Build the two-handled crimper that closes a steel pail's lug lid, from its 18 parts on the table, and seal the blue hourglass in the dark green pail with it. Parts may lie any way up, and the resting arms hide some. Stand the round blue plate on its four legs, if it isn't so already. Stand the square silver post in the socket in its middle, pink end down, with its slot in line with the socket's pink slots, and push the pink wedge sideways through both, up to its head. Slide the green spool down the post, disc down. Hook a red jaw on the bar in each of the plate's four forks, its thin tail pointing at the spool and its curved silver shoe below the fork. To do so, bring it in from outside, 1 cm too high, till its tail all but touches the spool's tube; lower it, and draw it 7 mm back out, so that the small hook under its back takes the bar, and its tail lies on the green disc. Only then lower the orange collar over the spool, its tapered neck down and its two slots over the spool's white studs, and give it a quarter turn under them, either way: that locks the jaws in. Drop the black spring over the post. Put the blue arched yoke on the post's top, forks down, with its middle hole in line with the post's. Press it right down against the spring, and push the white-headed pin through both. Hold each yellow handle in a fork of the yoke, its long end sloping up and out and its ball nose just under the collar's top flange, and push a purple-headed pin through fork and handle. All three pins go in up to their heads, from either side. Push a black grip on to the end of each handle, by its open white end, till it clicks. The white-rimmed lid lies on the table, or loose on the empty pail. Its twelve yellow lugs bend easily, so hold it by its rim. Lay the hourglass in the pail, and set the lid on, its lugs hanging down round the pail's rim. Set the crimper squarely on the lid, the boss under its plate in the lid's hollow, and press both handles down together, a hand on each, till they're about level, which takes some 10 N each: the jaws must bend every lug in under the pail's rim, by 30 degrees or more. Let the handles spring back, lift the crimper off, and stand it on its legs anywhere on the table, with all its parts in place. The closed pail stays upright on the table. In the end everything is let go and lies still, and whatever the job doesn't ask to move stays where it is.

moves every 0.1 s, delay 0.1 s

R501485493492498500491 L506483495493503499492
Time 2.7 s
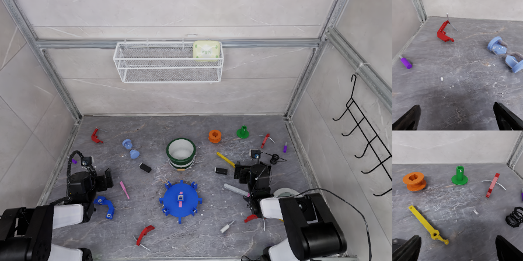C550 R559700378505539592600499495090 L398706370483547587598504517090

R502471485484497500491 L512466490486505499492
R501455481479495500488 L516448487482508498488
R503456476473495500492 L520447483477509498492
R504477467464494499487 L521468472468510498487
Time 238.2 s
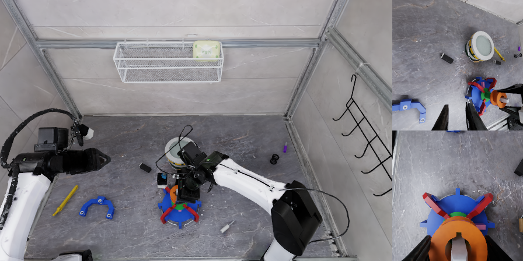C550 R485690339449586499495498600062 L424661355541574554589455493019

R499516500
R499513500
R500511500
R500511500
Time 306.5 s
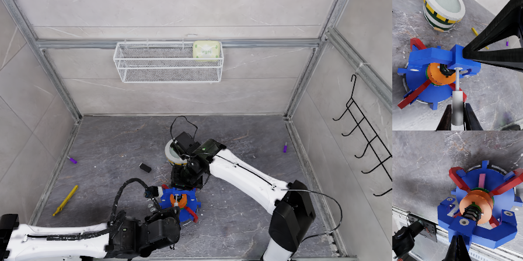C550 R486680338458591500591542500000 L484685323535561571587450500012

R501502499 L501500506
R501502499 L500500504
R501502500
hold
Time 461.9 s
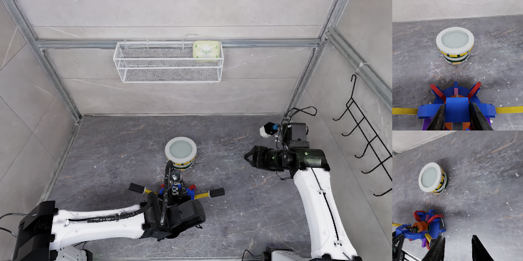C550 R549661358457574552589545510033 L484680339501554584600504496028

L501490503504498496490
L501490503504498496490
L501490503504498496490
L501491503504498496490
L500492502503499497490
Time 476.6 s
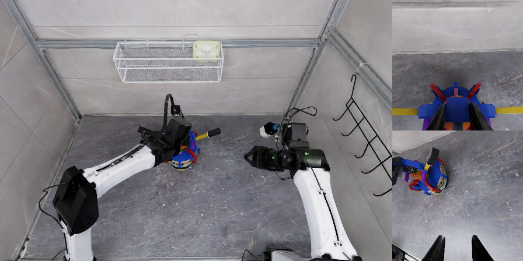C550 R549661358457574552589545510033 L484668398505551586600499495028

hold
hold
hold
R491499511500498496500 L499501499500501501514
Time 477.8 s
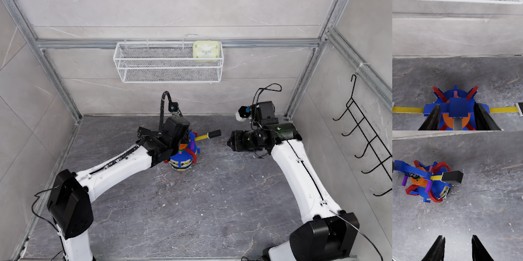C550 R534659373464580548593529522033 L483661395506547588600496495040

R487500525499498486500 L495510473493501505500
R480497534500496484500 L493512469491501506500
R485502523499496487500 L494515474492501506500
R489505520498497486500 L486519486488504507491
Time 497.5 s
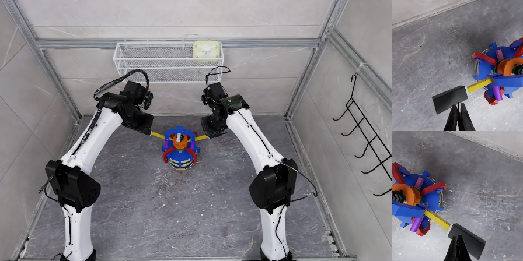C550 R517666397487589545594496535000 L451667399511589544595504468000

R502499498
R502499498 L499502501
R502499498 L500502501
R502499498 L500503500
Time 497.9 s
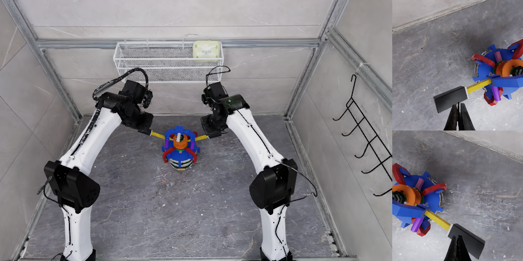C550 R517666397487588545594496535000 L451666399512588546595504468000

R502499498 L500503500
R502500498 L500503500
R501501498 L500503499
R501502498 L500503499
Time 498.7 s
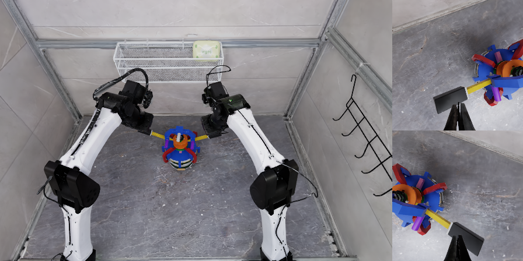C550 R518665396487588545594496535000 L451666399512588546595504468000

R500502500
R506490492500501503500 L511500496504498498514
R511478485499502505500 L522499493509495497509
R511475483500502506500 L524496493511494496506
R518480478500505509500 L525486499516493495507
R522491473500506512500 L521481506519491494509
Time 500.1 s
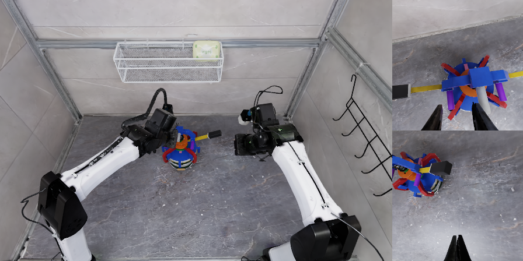C550 R541661368470583547595525516000 L475668390512569571598504480035

R507497491503502512500 L507484507514490495509
R505499494502501510500 L505483507512491495509
R507502492501501509500 L504487504511491496505
R506499493502501508500 L505488503510493496500
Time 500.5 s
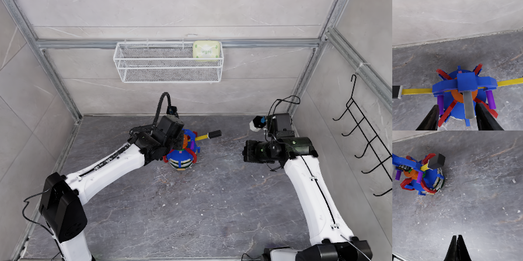C550 R545661362464579550593535512000 L480666390510561578599503486044

R504498495502500507500 L504490502509494497500
R503499497502500506500 L502490503508494497500
R502500498502499506500 L500489503507494497500
R502501498501499505500 L501489503506495497500
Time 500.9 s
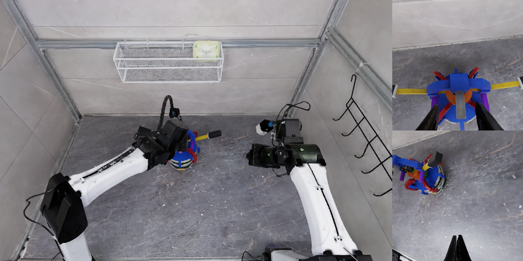C550 R548661359461577551591540509000 L483666389509557582599502488044

R503500498502499505500 L501491502506495498500
R502499499502499504500 L501492502506495498500
R501500500501498503500 L499494502505495499500
R499500502501498502500 L497495503504496499500
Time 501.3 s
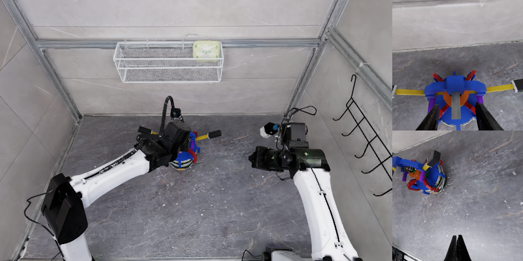C550 R549661357459575552590544508000 L484664389508553584599501490044

R498501503 L496495504503496499500
R498502503 L496496504502497499500
R499502503 L496496504502497499500
R499502503 L496496503502497499500
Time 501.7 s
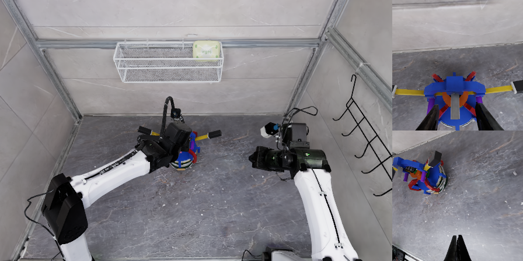C550 R549660357458574552589545508000 L484664389507552585600501491044

R499502503 L497497502
R499502503 L498498502
R500501503 L499499501
R500501503
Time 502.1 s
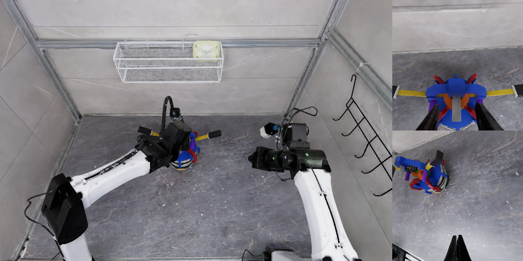C550 R549661357457574552589545509000 L484663389506551586600500493044

R501501503
hold
hold
hold
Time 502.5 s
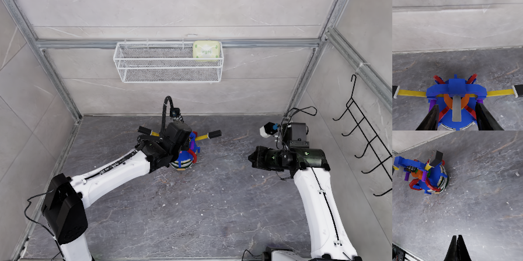C550 R549661358457574552589545510000 L484663390506551586600500493044

hold
L501504507
L500507513
L501509517
L502513519
L504515517
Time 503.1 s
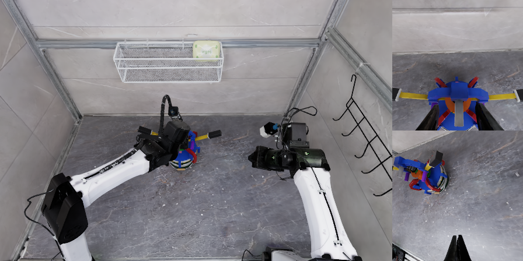C550 R549661358457574552589545510000 L482663392505549587600499495044

L506515515499502502500
L507512514499502502500
L507511514
L506511514
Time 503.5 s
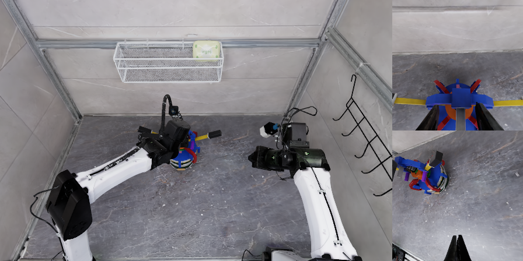C550 R549661358457574552589545510000 L483665395504549587600499496044

L505512514
L505511511499502501500
L505510509499503501500
L505509507499503501500
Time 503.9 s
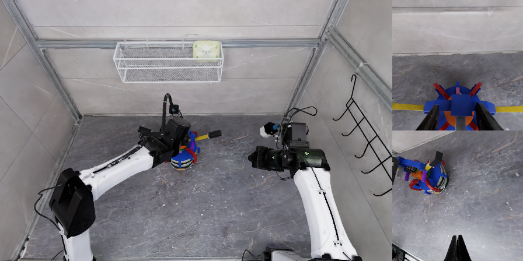C550 R549661358457574552589545510000 L483666397504549587600499496044

L505510506498503502500
L504511505498502502500
L504511505498502502500
L503510505498502502500
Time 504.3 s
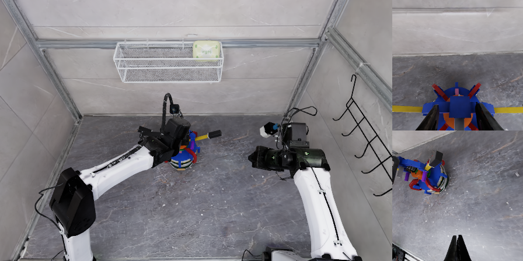C550 R549661358457574552589545510000 L483666397505549587600499495044

L502506503
L501501502
L501498500
hold
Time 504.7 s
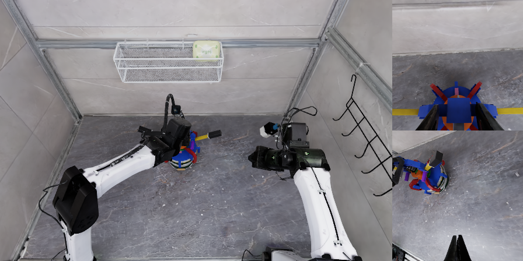C550 R549661358457574552589545510000 L484668398506550586600500493044

hold
hold
L500500500500499500495
L500500500500499500495
L500500500500499500495
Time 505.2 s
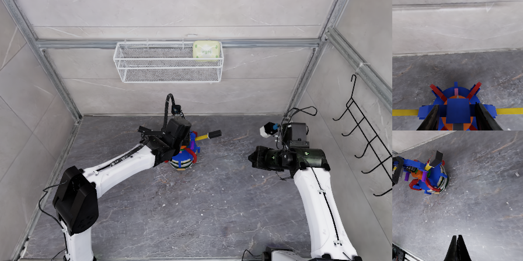C550 R549661358457574552589545510000 L484668399506550586600500493041

L499501499500499500495
L499502499500499500495
L499502499500499500495
L499502499500500500495
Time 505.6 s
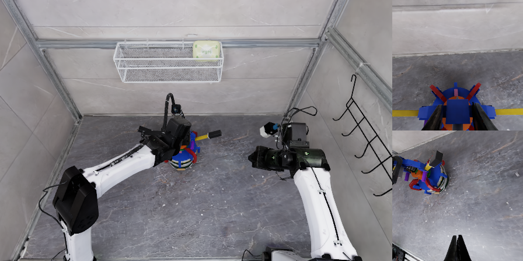C550 R549661358457574552589545510000 L484668399506550586600500493034

L499502499500500501495
L499502499500500500495
L499502499500500500495
L499502499499500500495
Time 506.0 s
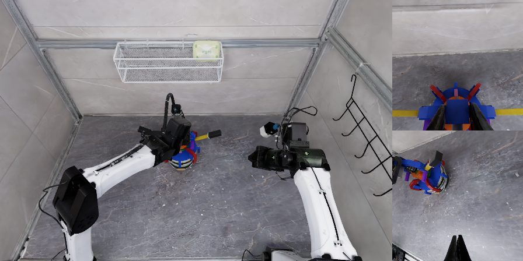C550 R549661358457574552589545510000 L484668399506550586600500493028

L499502499499500501495
L499502499499500501495
L499502499499500501507
L499502499
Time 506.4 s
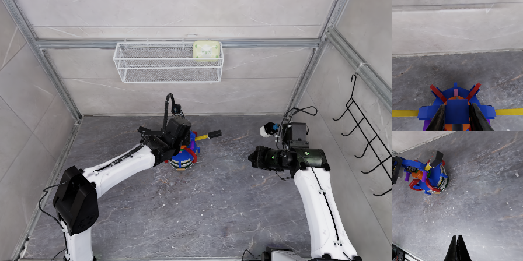C550 R549661358457574552589545510000 L484668399506550586600500493028

L499502499
L499502499
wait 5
L499497500500500500490
L499494501
L499490502
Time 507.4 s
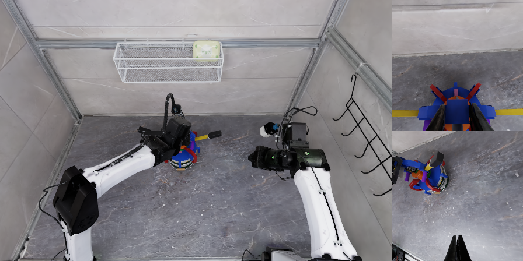C550 R549661358457574552589545510000 L484668399506550586600500493028

L500486503
L500487503
L501487504
L500487504
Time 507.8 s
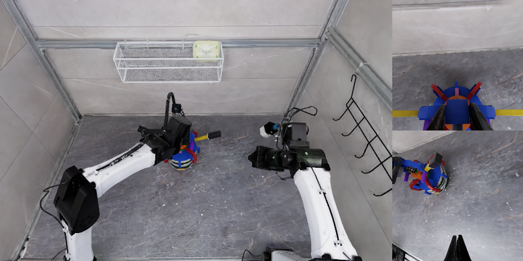C550 R549661358457574552589545510000 L484667398505552585600501493028

L500487504
L501487504
L501487504
L500487504502500498490
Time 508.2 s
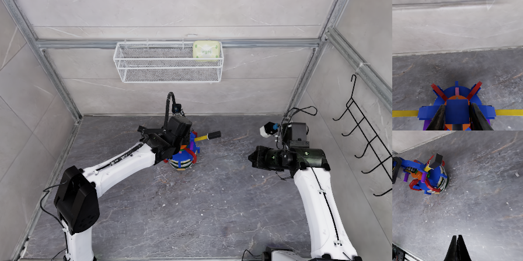C550 R549661358457574552589545510000 L484667398505552585600502493028

L500488504503500498490
L501488504503499498490
L501488503503499498490
L501488503503499498490
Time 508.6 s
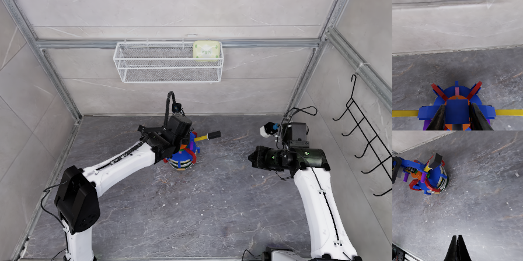C550 R549661358457574552589545510000 L484667398505553584600502493028

L500489503504499497490
L501489503504499497490
L501489503504499497490
L501489503504499497490
L501489503504499497490
L501490503504499497490
L501490503504499498490
L501490503503499498490
L501490503503499498490
L501490503503499498490
L501491503503499498490
L500491502503499498490
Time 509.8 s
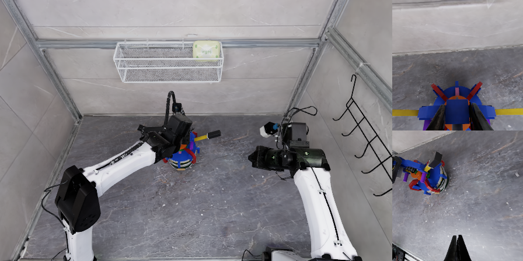C550 R549661358457574552589545510000 L484667399505553584600502493028

L500491502503499498490
L500492502
L500493501
L501494501
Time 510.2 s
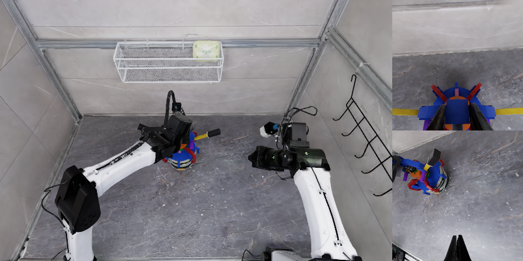C550 R549661358457574552589545510000 L484667399505552585600502493028

L501494501
L501495500
L501496500
L500496500
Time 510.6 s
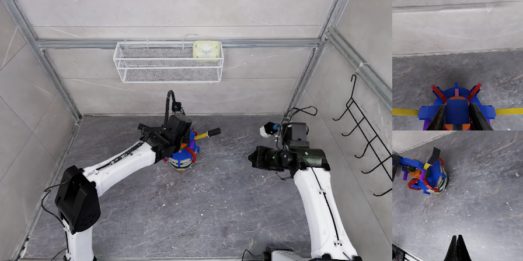C550 R549661358457574552589545510000 L484666399505552585600501494028

L500496500
L500497500
L500497499
L500497500
L500497500
L500497500
L500497499
L500497499
L500497499
L501491497
L502484495
L501476495
L500472494
L498474494
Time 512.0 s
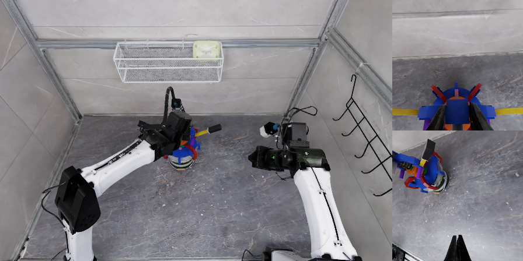C550 R549661358457574552589545510000 L484661400505550586600500494028

L498480493
L498494492496501503490
L498506492495501504490
L498514492494501504490
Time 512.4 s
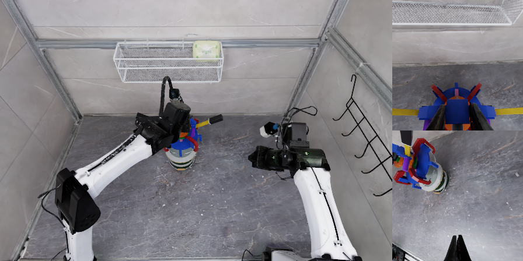C550 R549661358457574552589545510000 L484651400506547588600497494028

L499514493495501504490
L500511494496501503490
L500510494496501503490
L500510495496501502490
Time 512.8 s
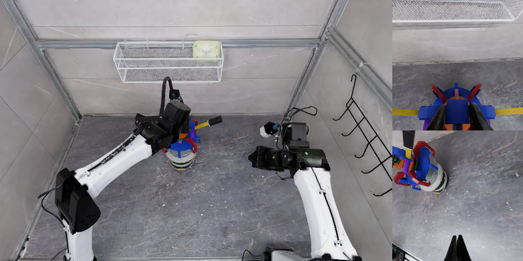C550 R549661358457574552589545510000 L484652400505549587600499494028

L501508495497501502490
L502506496
L502504497
L501503499
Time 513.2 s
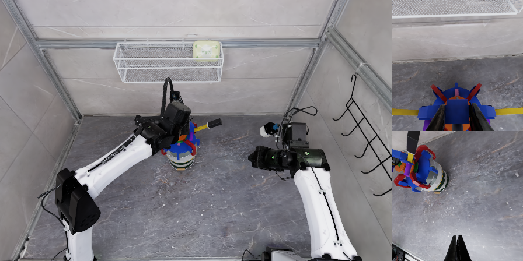C550 R549661358457574552589545510000 L484653399505551586600501494028

L500503500
L499503500
L499503500
L499503500
hold
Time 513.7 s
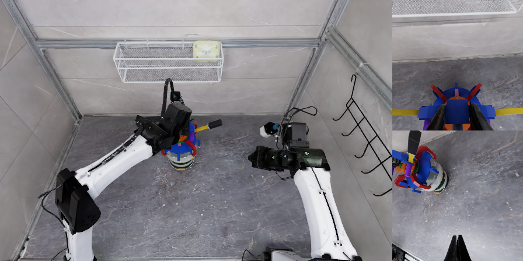C550 R549661358457574552589545510000 L484654398505551586600501494028

hold
hold
hold
L501499489500507500490
L502499478501513500490
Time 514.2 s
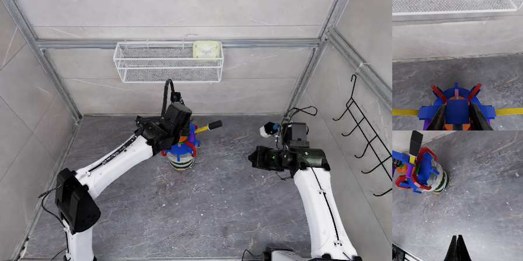C550 R549661358457574552589545510000 L484655398505552586600501493028

L503496469501518500490
L505487468503521499490
L510479470505522496490
L514477471507523495490
